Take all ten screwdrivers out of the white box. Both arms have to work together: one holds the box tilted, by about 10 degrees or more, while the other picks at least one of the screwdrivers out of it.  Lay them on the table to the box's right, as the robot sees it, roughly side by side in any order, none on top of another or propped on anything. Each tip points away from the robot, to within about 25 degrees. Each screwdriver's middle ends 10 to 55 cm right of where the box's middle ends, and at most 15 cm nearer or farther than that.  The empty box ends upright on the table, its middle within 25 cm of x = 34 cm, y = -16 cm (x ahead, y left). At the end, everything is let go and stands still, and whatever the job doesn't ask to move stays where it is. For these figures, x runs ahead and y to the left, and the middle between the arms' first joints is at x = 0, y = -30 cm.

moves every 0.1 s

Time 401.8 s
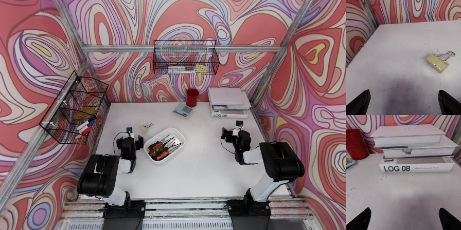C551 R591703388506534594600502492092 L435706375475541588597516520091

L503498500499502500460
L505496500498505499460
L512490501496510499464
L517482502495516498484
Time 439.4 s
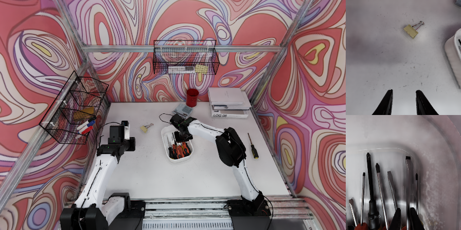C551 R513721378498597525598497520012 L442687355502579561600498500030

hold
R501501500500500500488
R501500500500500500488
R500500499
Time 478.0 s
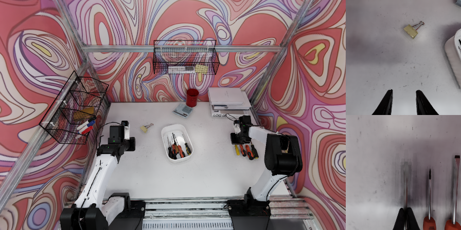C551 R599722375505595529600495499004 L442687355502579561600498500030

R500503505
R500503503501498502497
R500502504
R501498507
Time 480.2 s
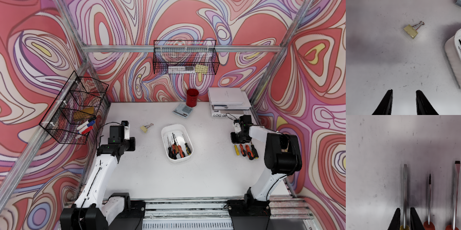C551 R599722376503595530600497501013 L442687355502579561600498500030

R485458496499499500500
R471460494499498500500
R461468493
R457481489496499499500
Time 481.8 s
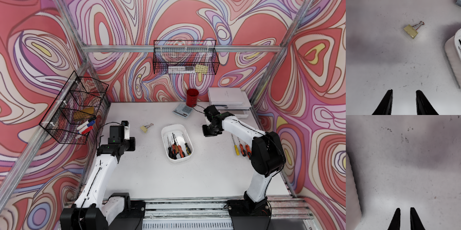C551 R550704378496596529599500515013 L442687355502579561600498500030

R473499493497502496500
R473500492496503496500
R467498495497502496500
R474500493497502496500
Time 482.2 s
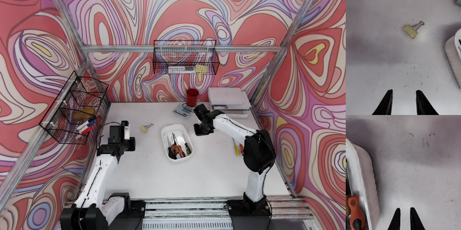C551 R538703378495596528599500517013 L442687355502579561600498500030

R474500492497502496500
R474501492497502495500
R468500495498502495500
R476502494498502495500
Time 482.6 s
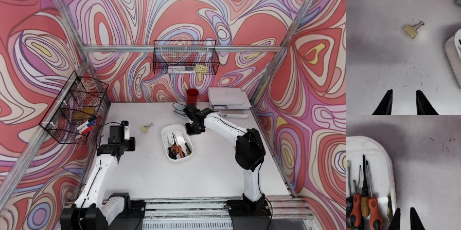C551 R526701378494596528598501519013 L442687355502579561600498500030

R475504492497502495500
R474505492497503495500
R468506495498503495500
R478507494498504495500
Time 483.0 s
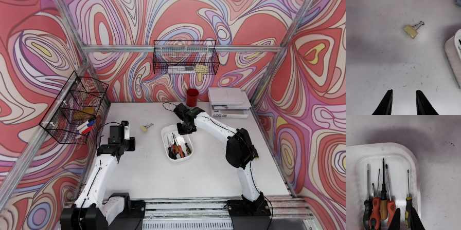C551 R514701379493596527598501521013 L442687355502579561600498500030

R479508491498503494500
R484508492498504494500
R483507495499504494500
R487508495499504494500
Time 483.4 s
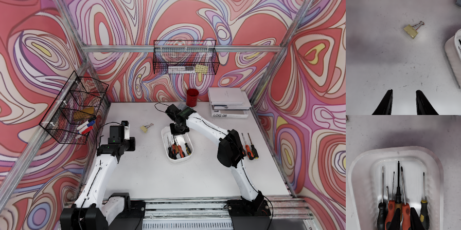C551 R505702379493596527598501520013 L442687355502579561600498500030

R491508493498504494500
R495508493498503494500
R498507494499503494500
R499507495499503494500
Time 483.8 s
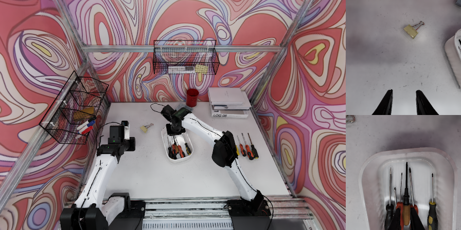C551 R500703378494596526598501520013 L442687355502579561600498500030

R499507495499503494500
R498507495499503495500
R499507494499503494500
R501507494499502494500
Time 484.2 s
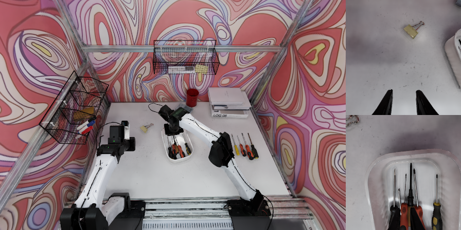C551 R497703378494596526598501519013 L442687355502579561600498500030

R503507494499502494500
R506508494499502494500
R507507495500502495500
R506506496500502495500
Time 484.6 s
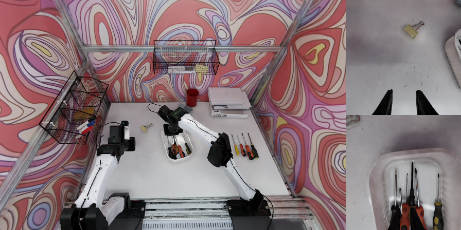C551 R497703378495597525598501519013 L442687355502579561600498500030

R506506496500502495500
R505504497500502495500
R505504497500502496500
R503504497500502497500
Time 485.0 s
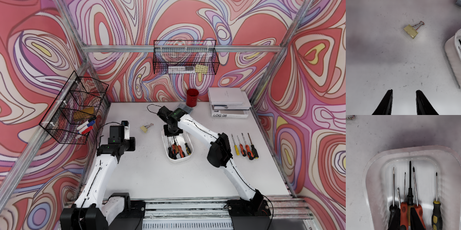C551 R498704377497597526598498518013 L442687355502579561600498500030

R503503498
R503504499
R502504499
R502503499
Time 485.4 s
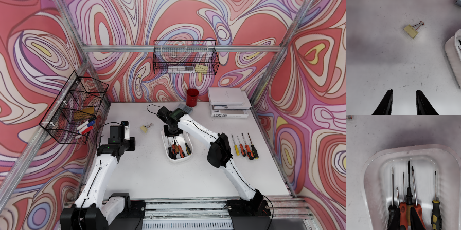C551 R498704377499597526598497517013 L442687355502579561600498500030

R501502499
R501502500
hold
hold
R497506500
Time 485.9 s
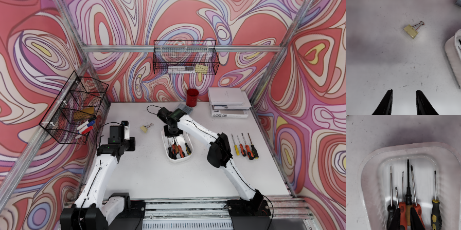C551 R499705377500597525598496517013 L442687355502579561600498500030

R495513500500501501500
R495524500
R494528501
R492527502502501503500
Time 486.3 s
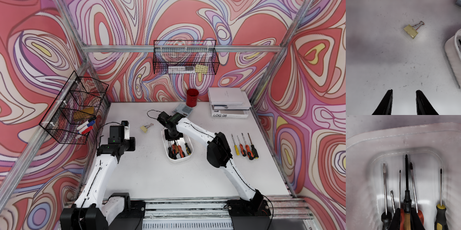C551 R500715375503598522598493516013 L442687355502579561600498500030

R490510505504501505500
R488504507505500506500
R489501506504500505500
R492503504504500504500
